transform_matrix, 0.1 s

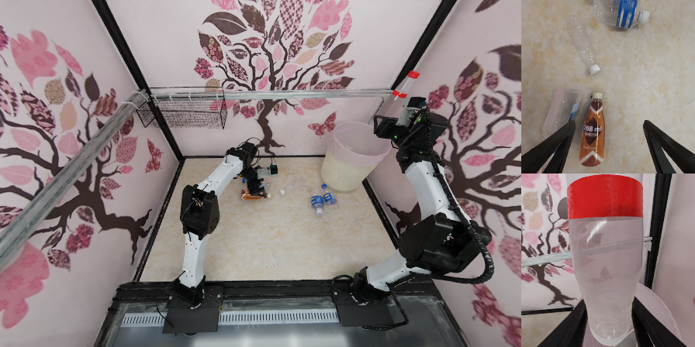R 515 -426 431, 100 2 -6, 1 -99 -17, 50. L 410 44 142, 1 -50 -87, -100 -9 4, 89. Camera -55 59 799, 64 -1 -77, -2 -100 0
right matrix: 0.060 0.009 0.998 0.515 -0.167 -0.986 0.019 -0.426 0.984 -0.167 -0.058 0.431; gripper: 0.050
left matrix: 0.097 -0.995 0.008 0.410 -0.863 -0.088 -0.497 0.044 0.495 0.042 -0.868 0.142; gripper: 0.089

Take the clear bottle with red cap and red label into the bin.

right matrix: 0.196 -0.115 0.974 0.534 -0.200 -0.977 -0.075 -0.459 0.960 -0.180 -0.215 0.358; gripper: 0.039
left matrix: -0.018 -0.993 0.115 0.432 -0.969 -0.011 -0.247 0.091 0.246 -0.116 -0.962 0.114; gripper: 0.079
